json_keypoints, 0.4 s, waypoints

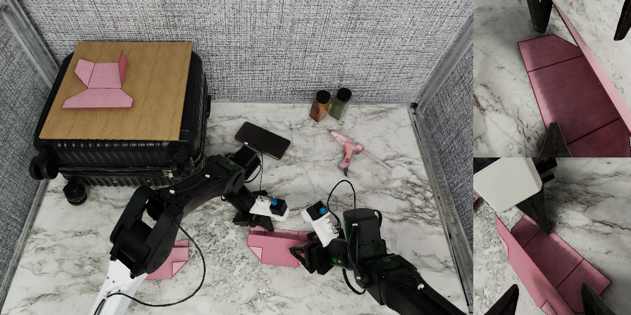R 260 -156 58, 39 61 -69, 60 -74 -30, 63. L 318 -79 14, -40 -63 -67, -88 46 9, 0. Camera 2 -10 862, 53 2 -85, 2 -100 -1
{"right": {"points": [212.6, -228.6, 140.6, 234.7, -125.0, 70.5, 285.0, -186.4, 45.2]}, "left": {"points": [365.6, -2.7, 94.1, 309.3, -74.0, 15.2, 326.9, -83.3, 13.5]}}

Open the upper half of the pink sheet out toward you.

{"right": {"points": [173.1, -219.9, 145.1, 178.9, -122.0, 64.1, 251.4, -164.9, 61.2]}, "left": {"points": [356.6, -1.5, 82.2, 298.2, -70.3, 2.5, 315.8, -79.6, 0.2]}}
